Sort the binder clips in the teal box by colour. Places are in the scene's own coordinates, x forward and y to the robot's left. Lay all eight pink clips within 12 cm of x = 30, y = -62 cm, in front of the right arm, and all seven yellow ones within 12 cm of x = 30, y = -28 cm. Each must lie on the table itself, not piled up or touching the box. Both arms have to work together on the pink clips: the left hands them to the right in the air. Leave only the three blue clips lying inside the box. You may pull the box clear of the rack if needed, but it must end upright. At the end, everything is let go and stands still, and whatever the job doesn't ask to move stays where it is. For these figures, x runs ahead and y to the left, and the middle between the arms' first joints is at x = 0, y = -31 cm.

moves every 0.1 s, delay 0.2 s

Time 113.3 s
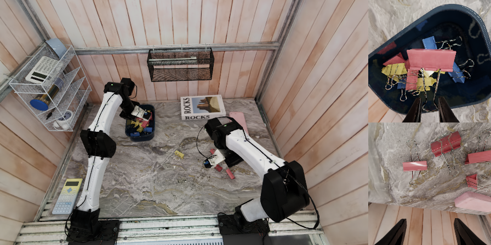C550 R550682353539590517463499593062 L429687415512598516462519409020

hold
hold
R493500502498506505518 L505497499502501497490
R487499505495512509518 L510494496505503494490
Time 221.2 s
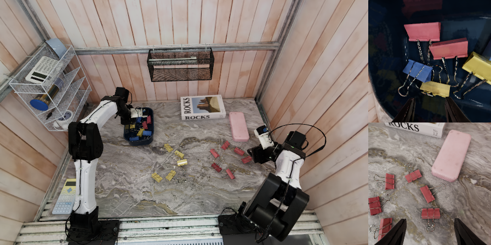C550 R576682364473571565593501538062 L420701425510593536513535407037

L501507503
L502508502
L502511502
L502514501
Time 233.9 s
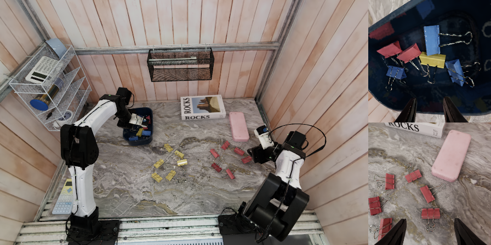C550 R576682364473571565593501538062 L424692408506597525478526406033

L497501499
L498501499
hold
hold
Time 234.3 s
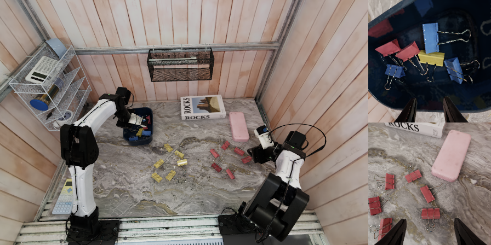C550 R576682364473571565593501538062 L423692408505597524478524406033

hold
hold
L501511505496502501500
L502523509493504502500
L503534510489506503500
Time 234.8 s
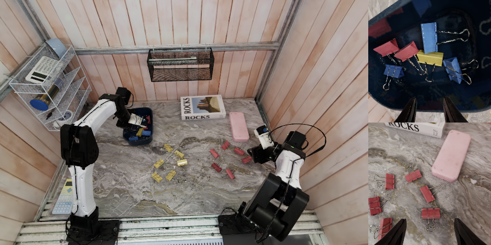C550 R576682364473571565593501538062 L423692408505597523478524405033

L501538503487506504500
L501531499487506504500
L500521495491504502500
L500515494495502501500
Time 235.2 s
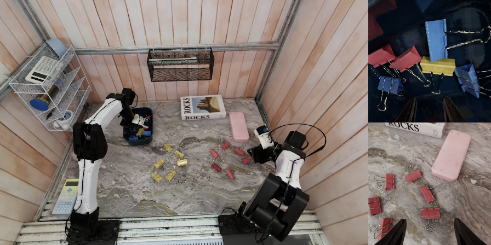C550 R576682364473571565593501538062 L424702414503599516473516405033

L500508492496501501500
L500507493
L500504495
L501504495
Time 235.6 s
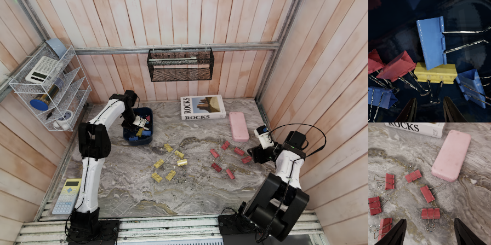C550 R576682364473571565593501538062 L424706414502599511470511405033

L501504495
L501504495
L500509495
L500512495
L500512496
L501509501
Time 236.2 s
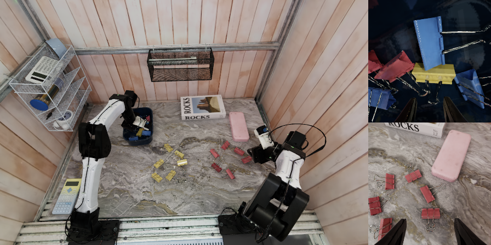C550 R576682364473571565593501538062 L424707413502600510470510405033

L502508504
L501508504
L501511503
L501512503
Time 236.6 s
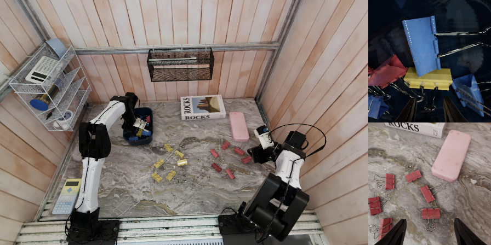C550 R576682364473571565593501538062 L424710412502600509470509405033

L501511502
L501508502
L501505502
L501504502
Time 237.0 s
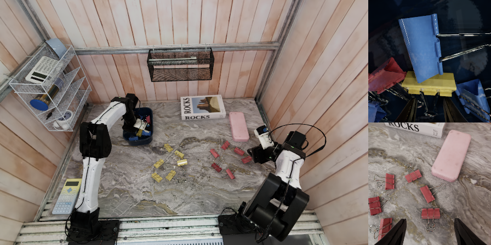C550 R576682364473571565593501538063 L424712412502600509470509405033

L501503502
L501503502
L501503501
L501503500
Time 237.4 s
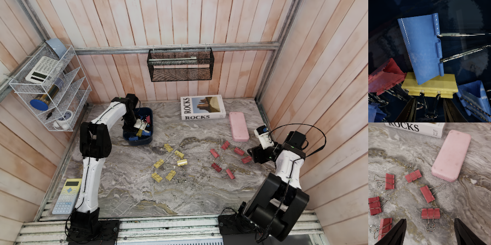C550 R576682364473571565593501538063 L424712413502600509470509405033

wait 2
L499501499
L499501498
L500501498
L500501499500500500476
L500501499500500500476
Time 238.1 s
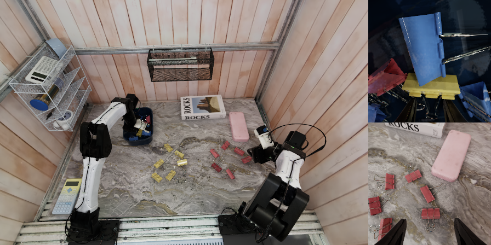C550 R576682364473571565593501538063 L424713413502600509470510405033

L499501498499500500487
L500500498499500500488
L500500498499500500488
L500500498499500500488
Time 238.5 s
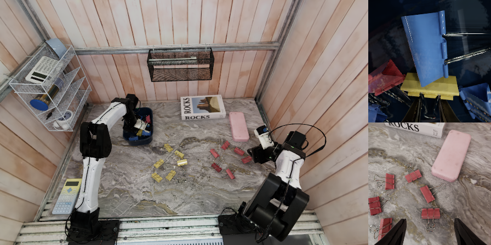C550 R576682364473571565593501538063 L424713414502599510470510405022

L499489496
L499477495
L500460489
L502443484
L503428482
L504415480504500499490
L505426486505500499490
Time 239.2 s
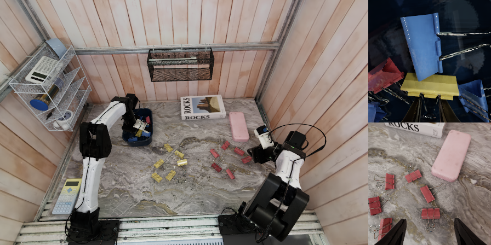C550 R576682364473571565593501538063 L423710410501600505470505405022

L505446492506500499490
L503467496504500499490
L501478498503499499490
L501479500504499499490
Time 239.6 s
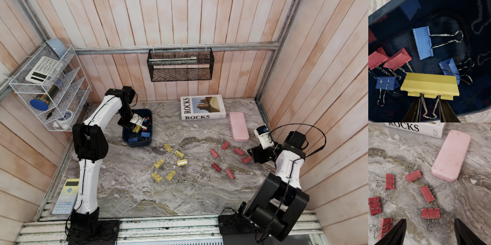C550 R576682364473571565593501538063 L424695406501600507469507405022

L502478501504499499490
L502479502505499499490
L502480503505500499490
L502485503504500499490
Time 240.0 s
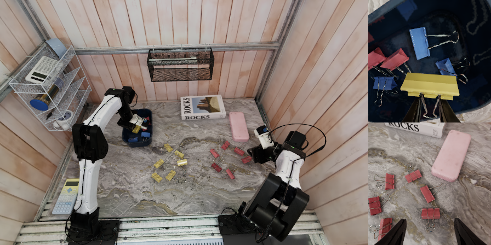C550 R576682364473571565593501538063 L424694405501600506470506405022

L502492502
L501500501
L501504500
L500504500
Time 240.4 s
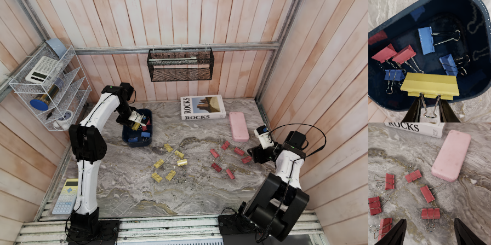C550 R576682364473571565593501538063 L424689406502599510470510405022

L500504500
L500504501
L500504501
L500504500
L500504500
L500504500
L500504500
L500504500
L500504500
L500504500
L500504500
L500503500
L505496492499492501490
L510490483499485502490
L515484474499478503490
L517475470501474503490
L515468472504471503490
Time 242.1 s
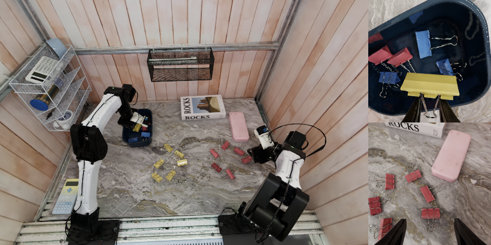C550 R576682364473571565593501538063 L426691403500600507477506403022

L512470472505469504490
L509480472503467504490
L509488471502467505490
L509493471502467505490
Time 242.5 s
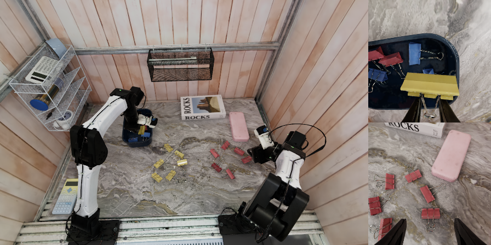C550 R576682364473571565593501538063 L434687394495600506501506400022

L510494471503467505490
L511493472504468504490
L511493474505468504490
L511494477505468504490
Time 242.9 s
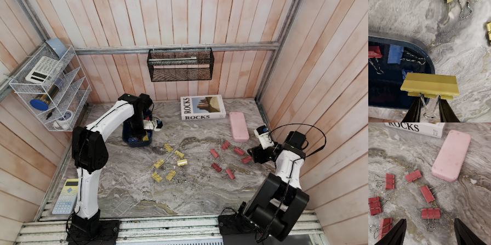C550 R576682364473571565593501538063 L439689384489599501529504404022

L510496479506467504490
L513504482507468502490
L516513484509468500490
L513508493509476499490
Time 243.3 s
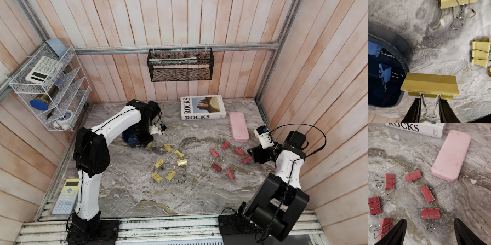C550 R576682364473571565593501538063 L444693376484599497554506416022

L509512498509482499490
L506518501508487499490
L503524498505491500490
L502525498504494500490
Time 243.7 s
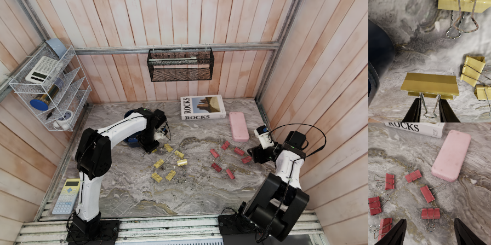C550 R576682364473571565593501538063 L448700371483598496571509430022

L501524500503497500490
L499521500
L499516500501499501490
L499510502
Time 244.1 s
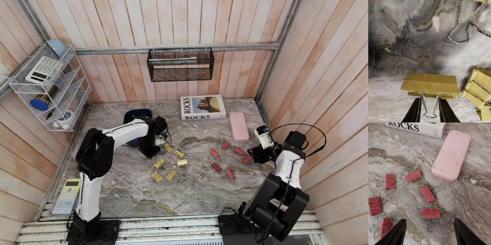C550 R576682364473571565593501538063 L448709368483598495574510434022

L499505502
L499503501
L498502500
L498502499500499502515
